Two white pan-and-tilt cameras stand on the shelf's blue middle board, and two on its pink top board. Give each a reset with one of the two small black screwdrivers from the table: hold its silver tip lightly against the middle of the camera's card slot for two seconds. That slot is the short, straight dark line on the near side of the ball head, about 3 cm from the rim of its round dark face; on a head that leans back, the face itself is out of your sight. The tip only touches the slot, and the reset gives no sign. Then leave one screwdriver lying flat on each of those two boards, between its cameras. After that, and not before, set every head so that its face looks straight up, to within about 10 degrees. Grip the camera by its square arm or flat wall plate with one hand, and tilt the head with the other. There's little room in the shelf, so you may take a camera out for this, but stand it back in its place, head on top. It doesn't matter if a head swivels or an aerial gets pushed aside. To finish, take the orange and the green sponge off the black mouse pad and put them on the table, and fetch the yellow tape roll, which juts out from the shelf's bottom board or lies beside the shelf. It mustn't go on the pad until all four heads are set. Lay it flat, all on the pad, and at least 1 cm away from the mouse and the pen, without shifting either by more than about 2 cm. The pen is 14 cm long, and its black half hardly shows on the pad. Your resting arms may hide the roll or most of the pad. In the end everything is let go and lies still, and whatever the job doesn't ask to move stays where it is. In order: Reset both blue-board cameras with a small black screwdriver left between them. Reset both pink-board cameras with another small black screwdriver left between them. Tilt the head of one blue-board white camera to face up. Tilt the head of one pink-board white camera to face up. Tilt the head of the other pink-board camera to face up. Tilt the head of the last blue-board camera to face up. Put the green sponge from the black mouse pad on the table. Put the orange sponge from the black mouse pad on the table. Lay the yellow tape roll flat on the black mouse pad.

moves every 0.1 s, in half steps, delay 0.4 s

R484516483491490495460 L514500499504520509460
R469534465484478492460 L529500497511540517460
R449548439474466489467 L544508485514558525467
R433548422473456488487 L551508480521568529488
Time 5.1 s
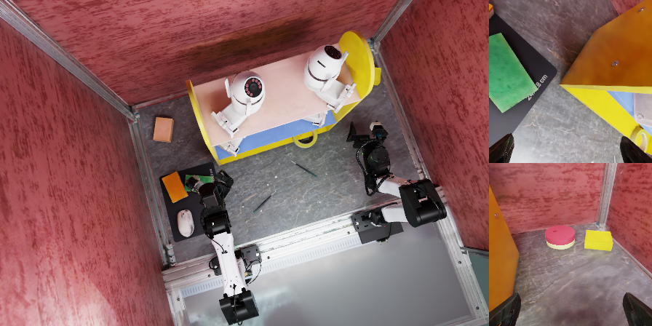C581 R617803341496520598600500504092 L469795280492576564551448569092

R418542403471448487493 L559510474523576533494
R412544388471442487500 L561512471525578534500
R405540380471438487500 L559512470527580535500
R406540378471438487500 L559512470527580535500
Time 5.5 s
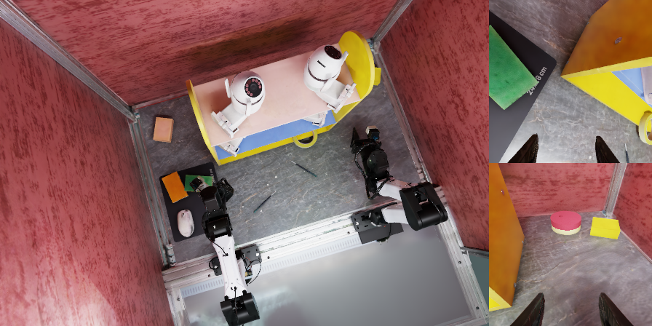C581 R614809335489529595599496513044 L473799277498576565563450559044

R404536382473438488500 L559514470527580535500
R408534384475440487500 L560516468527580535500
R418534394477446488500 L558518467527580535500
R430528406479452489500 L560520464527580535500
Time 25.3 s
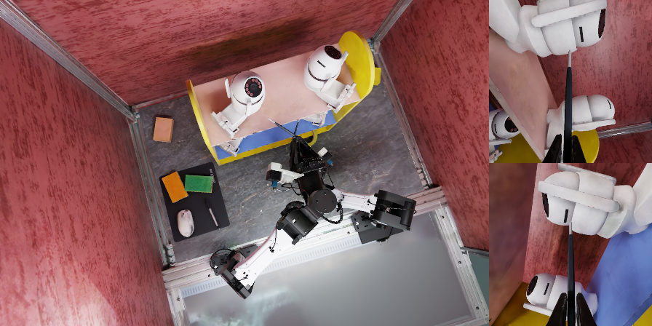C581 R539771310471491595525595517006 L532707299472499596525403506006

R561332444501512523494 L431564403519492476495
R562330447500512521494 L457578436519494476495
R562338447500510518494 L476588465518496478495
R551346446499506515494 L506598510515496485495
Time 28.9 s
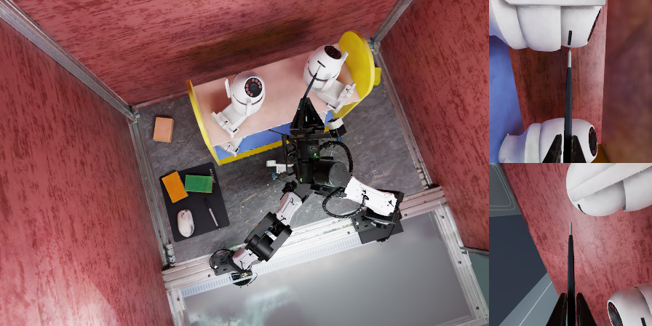C581 R533682320492477597460590518006 L531765318452485587509401488006

R503498499
R503498499
R503498499
R505504503501502498494 L495498504
R506510505500504496494 L488498510501496498495
R505516507499504493494 L486496513
R509512505497504492494 L485496515501494498495
R519500503498504495494 L490496515
R525496504 L493494517503496499495
R526500507498504495494 L492494519504496497495
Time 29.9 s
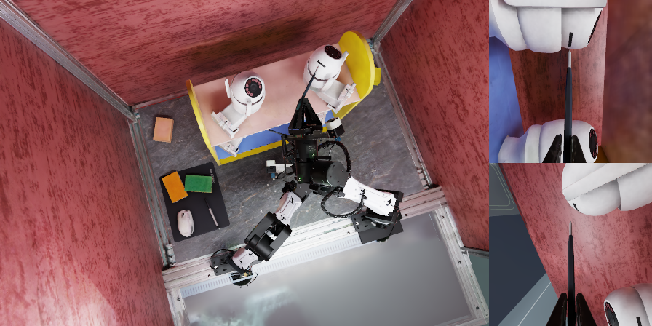C581 R532684321492477597461590518006 L530766318451485586509401488006

R527500505498504495494 L495496518
R527492501 L499500515
R526486498 L505504512
R527484496 L508506511
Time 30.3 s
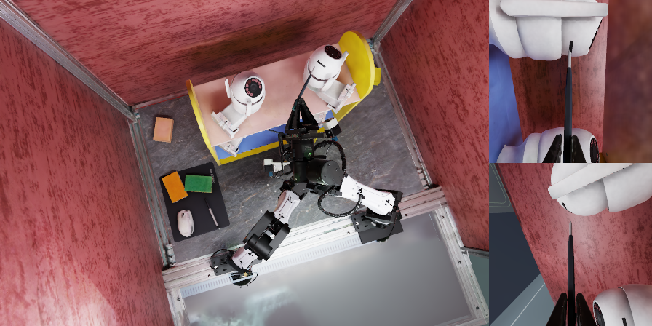C581 R531687322491478597464592517006 L527765319449485585509401488006

R524484497 L508506511
R524484497 L508506511
R524484497 L506506510
R522484496 L503506506
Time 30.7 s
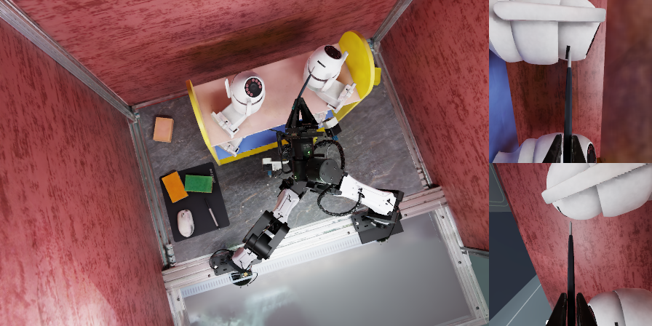C581 R531688323492479597466593517006 L526764320448485584508401487006

R516490499 L503504504
R504498500
R496508503
R492510503
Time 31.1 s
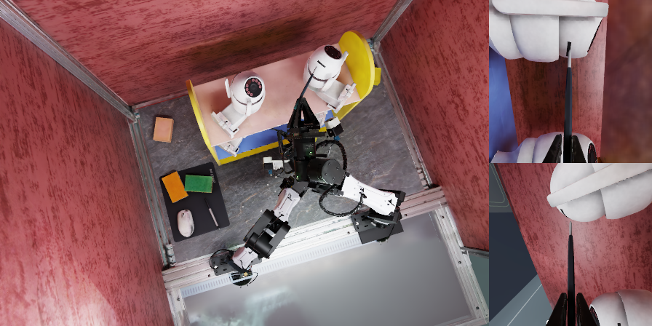C581 R533687322492479597466592517006 L526764321448485584508401487006

R492510503
R495506502
R495504502
R495504502
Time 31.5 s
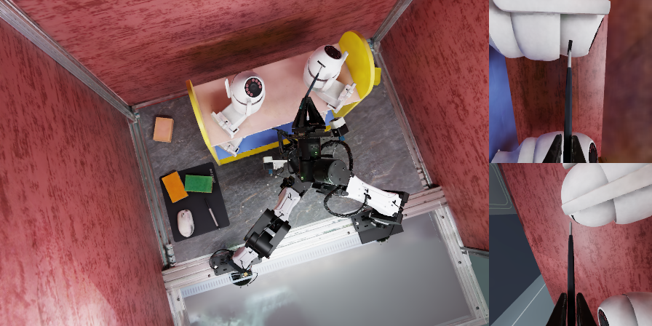C581 R535685322493479597465592518006 L527764322448485584508401487006

R495504502
R495504502
R497504501
R497504501
R496504500
R497504501
R497504501
R497504501
R498504504 L497500501500498500495
R499506506500502500494 L495500502
R502506510 L493500501
R502506513498504499494 L493500501
R503506511 L496500500
R501504507
R503500504
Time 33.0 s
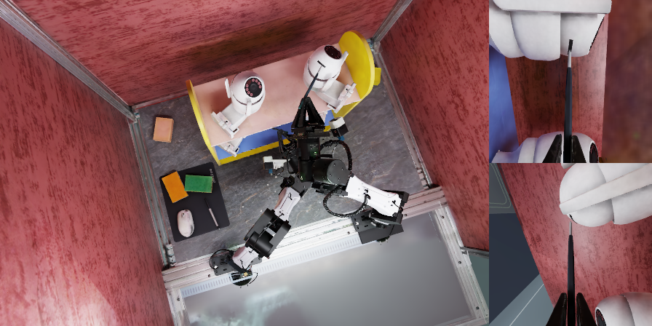C581 R535686322493479597466592517006 L526765322448485584508401487006

R504500505
R504500505
R505500503
R505500503
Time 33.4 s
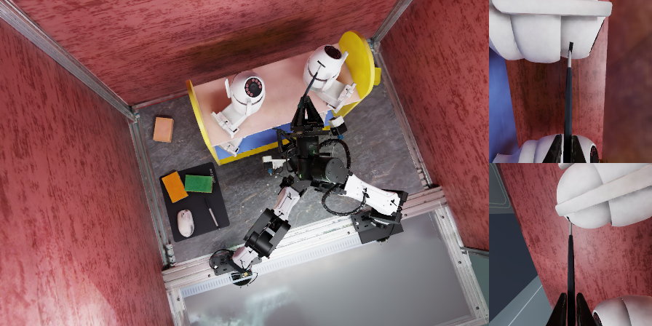C581 R534687323493479598467593518007 L526765322447485584508401487006

R504500502
R504500502
R504500502
R504500502
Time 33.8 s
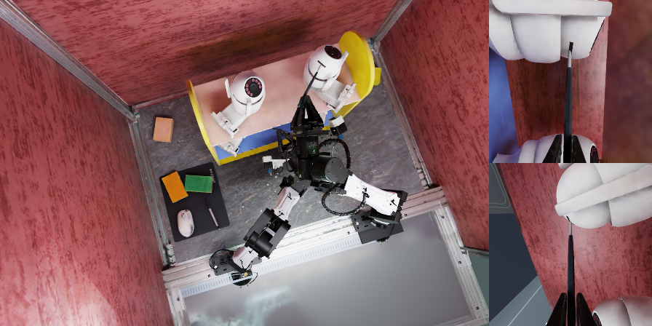C581 R534687323493479598467593517007 L526765322447485584508401487006

hold
hold
R504502502 L496500503500498500495
R504502505 L494498503
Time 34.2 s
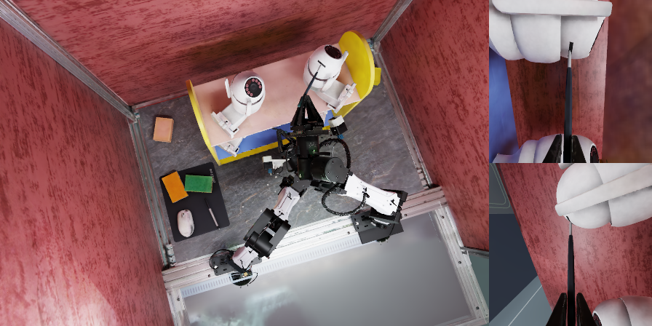C581 R534687324493479598467593517007 L526765322447485584508401487006

R504502505 L494498503
R504504505 L495498504
R504504502 L496500503
R502504501 L496500503
R502504501 L496500503
R502504501 L496498503
R502504501 L496498503
hold
R502504501
R502504501
hold
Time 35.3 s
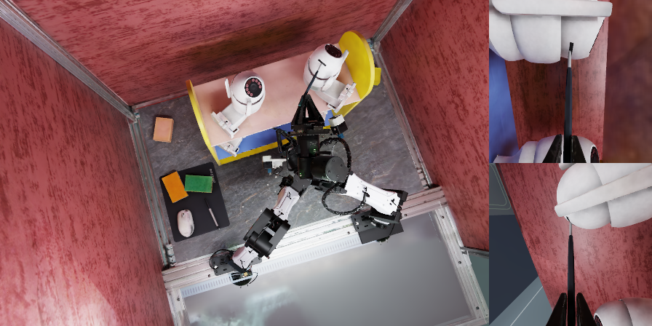C581 R535686324494479598466592518007 L525765322447485584509401487006

hold
hold
R504498497
R504496497
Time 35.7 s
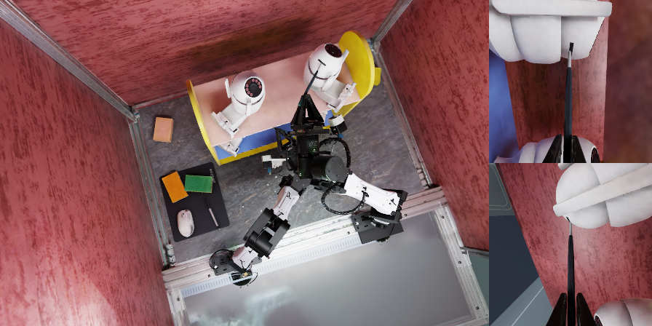C581 R535687324494479598465592518007 L525765323447485584509401488006

R504494497
R504494497
R504494497
R504494497
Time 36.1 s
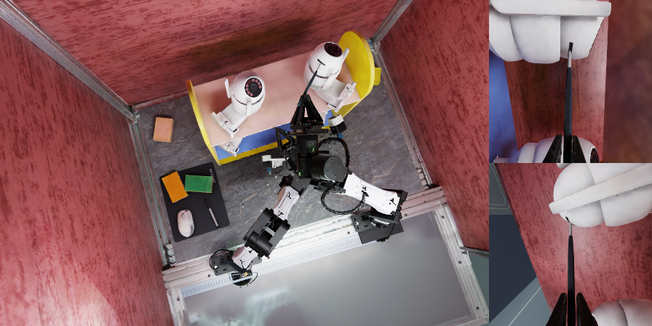C581 R534688325494480598467593517007 L525764323447485583509401487006

R504494497
R504494497
R504494497
R504494497
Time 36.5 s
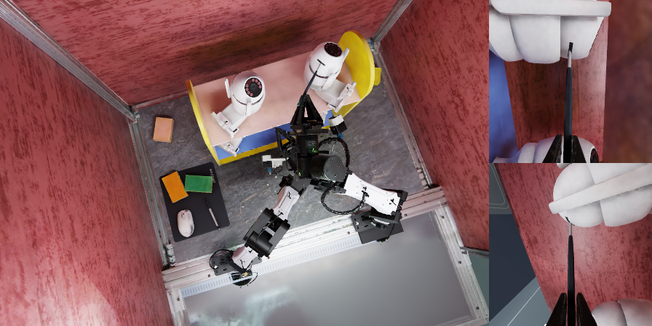C581 R534688325494480598468593517007 L525764323447485583509401487006

R504494497
R504494497
R504494497
R504494497
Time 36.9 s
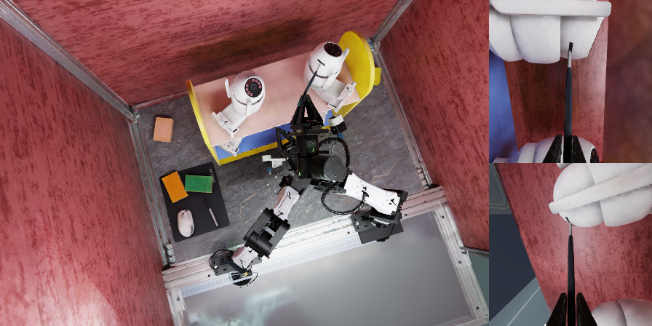C581 R534688325494480598468593517007 L525764323447485583509401487006

R504496497
R504494497
R501496498
R499496497
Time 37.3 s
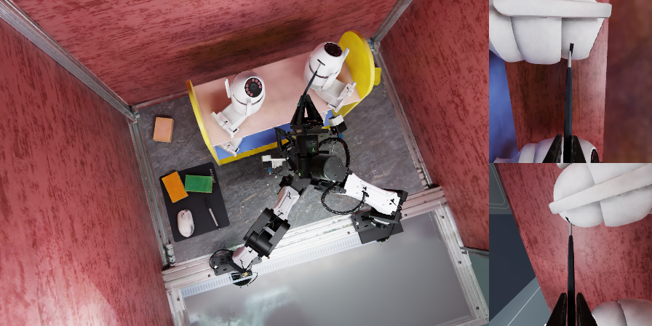C581 R535688324494480598468593517007 L525764323447485583509401487006

R498496499
R498496499
R498496499
R498496499
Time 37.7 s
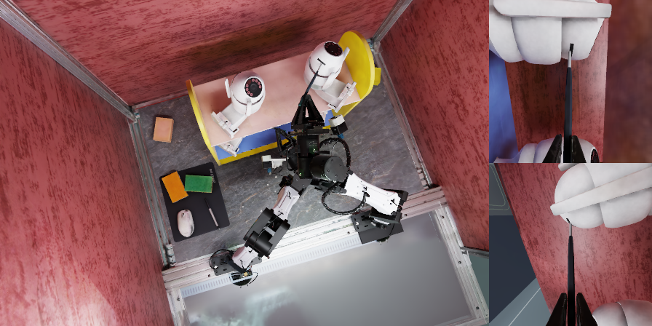C581 R535688324495480598468593517006 L525764323447485583509401487006

R498496499
R498496499
R498496499
R498496499
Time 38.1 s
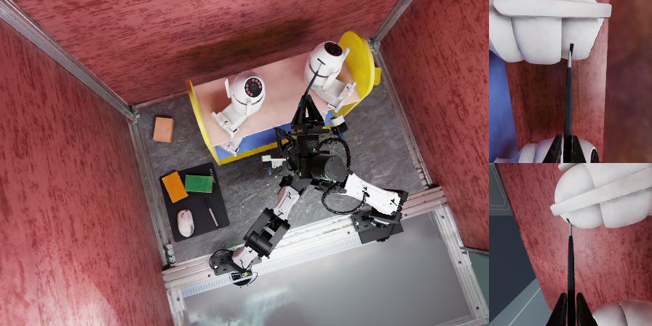C581 R535688324495480598467593517006 L525764323447485583509401487006

R502486492503502499494 L504500488500498500495
R506474485504506500494 L508502477499496502495
R480470456507496488494 L545522479491498509495
R450480431507486474494 L580544486480502517495
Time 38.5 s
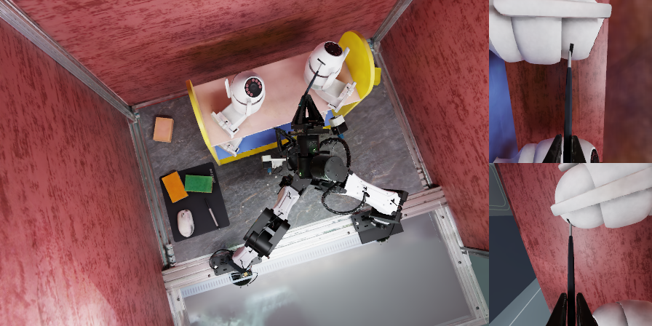C581 R535688324495480598467593517006 L525764323447485583509401487006

R432512444506478446494 L606552492466512530495
R441530471507476427494 L609542494458518537495
R463534505512474413494 L576522493450520544495
R481530519514472410494 L551512493445522548495
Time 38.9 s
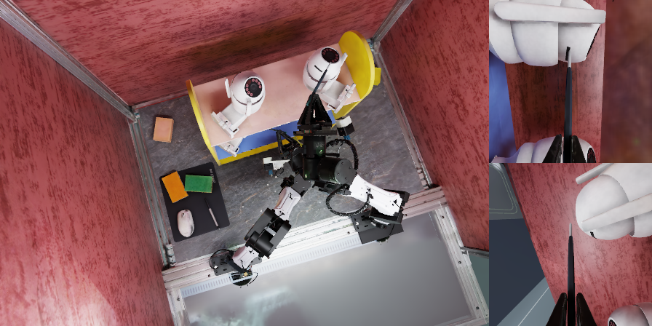C581 R538681321496477597465591520006 L527765321445485582509401488006

R486526522514470413494 L530496491445524548495
R481532519514468413494 L523484487444528545495
R472544515514468410494 L522490484442530546495
R469556515512468409494 L521500482439532547495
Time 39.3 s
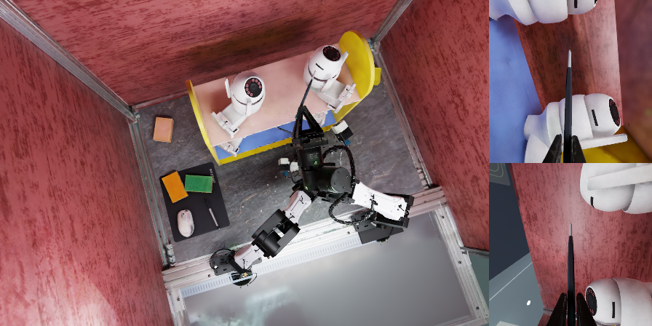C581 R532684316479478595490597520006 L542772320454493589525403505006

R475562509512468409494 L514510478439532547495
R484560505513468412494 L505514473439532547495
R498552495514468417494 L493518471439532547495
R508546489515468420494 L483518468440532550495
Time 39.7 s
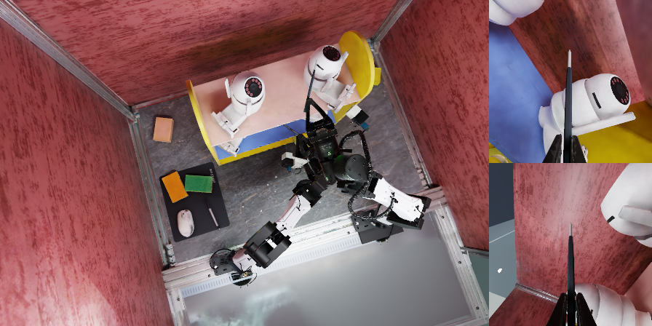C581 R536684320462482591523593527006 L545769319465507593546414524006

R516546479516470423494 L469520465442532551495
R518552475517470425494 L458524464442530551495
R520564470516470423494 L451528460443530549495
R522574471514472422495 L446530456443530549495
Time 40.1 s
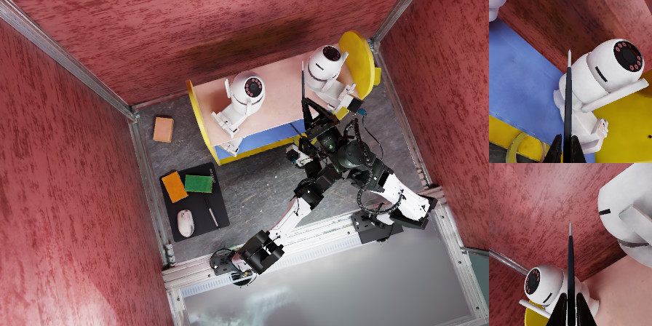C581 R536694323447498585555575536006 L548771317477527593566434536006

R520588470513472419494 L443532459446530546495
R519596472512472418494 L441528462449530545495
R512584477514474426495 L444522482457528538495
R509566482518474435494 L447516497464526533495
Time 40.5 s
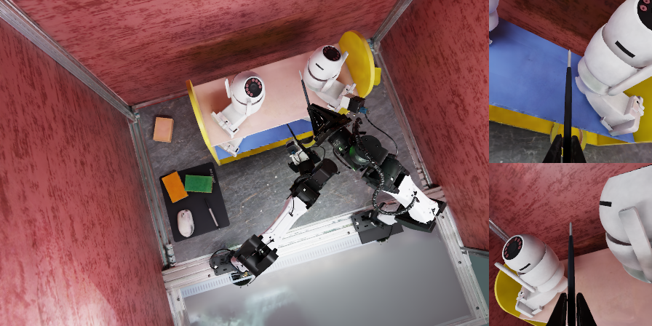C581 R542699320438513578572550549006 L543776314481547586584462540006

R484558509517478450494 L451514524474520524495
R461554536515484463495 L453522546478514520495
R437556564510490476494 L458530566485508515495
R418562583506494485494 L461536574487504511495
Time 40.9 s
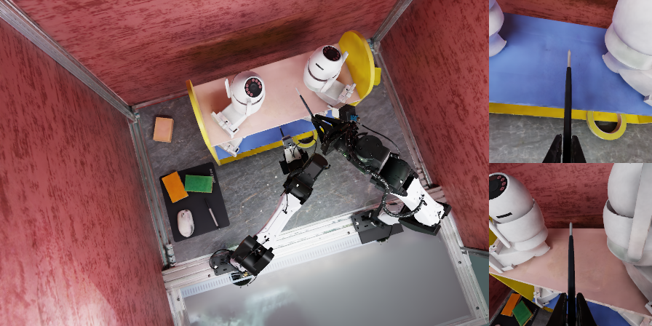C581 R546709316437531571578519560006 L535783312480563575593489534006

R419560581502496492494 L469528572495502506495
R429546571 L477514569
R447530549502498501495 L485512551
R458522537501498503495 L490518536504500500495
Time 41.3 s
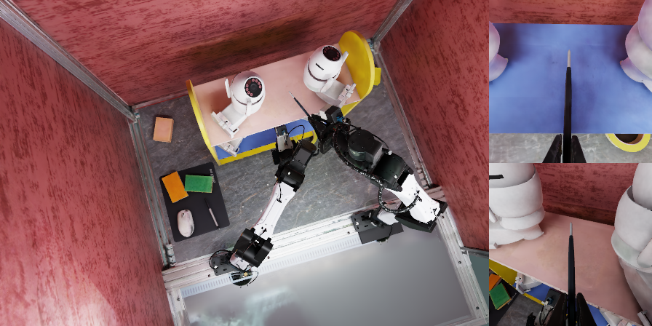C581 R544716320438538569575501566006 L527786320478568570595499531006

R468520526499500502495 L493524517502500501495
R474526523498500499494 L495528506
R476522519 L494524499
R480518517 L491522495
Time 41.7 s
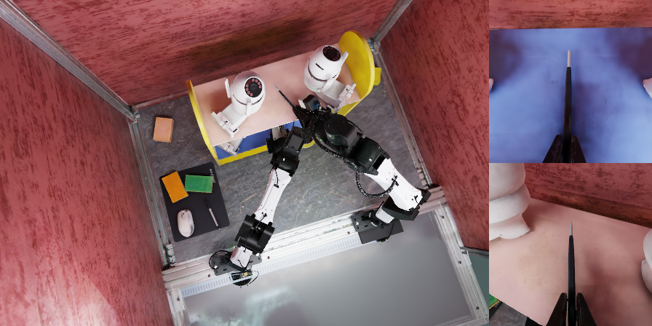C581 R536725329440543568574498567006 L523791330477569568595501531006

R480516517 L492514498
R483514516 L492510498
R483514516 L491510495
R483514516 L491512495
